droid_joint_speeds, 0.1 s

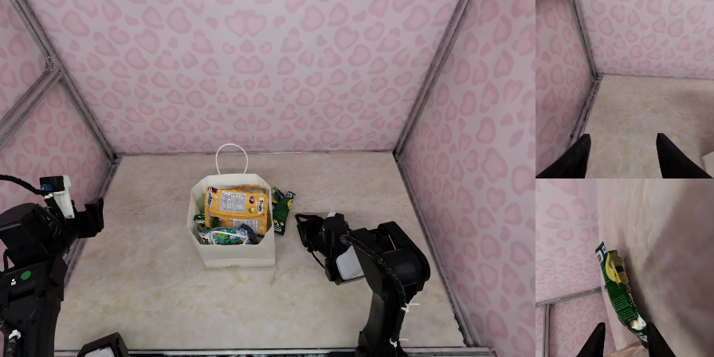R joints 14 108 28 58 -16 85, 398 -160 49, 80 48 -36, -33 -16 -93, 37. L joints 21 47 50 -24 15 6, 299 373 302, 93 8 -35, 9 -100 0, 64. Camera -116 -66 880, 64 1 -77, -1 -100 -1

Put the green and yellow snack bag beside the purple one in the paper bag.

[-0.12, 0.21, 0.14, 0.17, -0.17, -0.02, 0.60, 0.00, 0.00, 0.00, 0.00, 0.00, 0.00, 0.31]
